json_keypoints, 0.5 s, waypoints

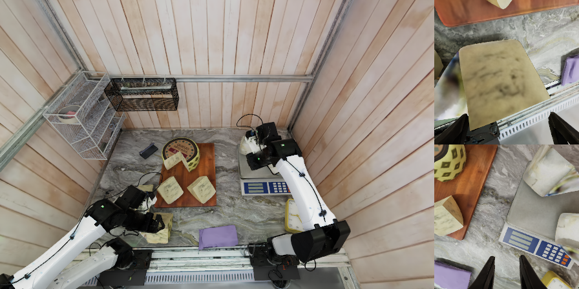R 308 -226 258, 42 17 -89, 36 -93 -1, 25. L 104 191 107, 6 -34 -94, -17 -93 33, 93. Camera -114 -66 890, 63 -2 -77, -2 -100 0
{"right": {"points": [257.3, -246.9, 364.3, 299.7, -204.9, 257.8, 316.2, -247.2, 257.4]}, "left": {"points": [97.2, 232.3, 219.0, 94.5, 138.8, 125.1, 114.0, 243.4, 87.9]}}

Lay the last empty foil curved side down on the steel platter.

{"right": {"points": [257.2, -247.0, 364.2, 299.7, -204.9, 257.7, 316.1, -247.2, 257.3]}, "left": {"points": [100.0, 203.0, 225.9, 107.8, 123.3, 120.0, 118.5, 234.7, 98.3]}}
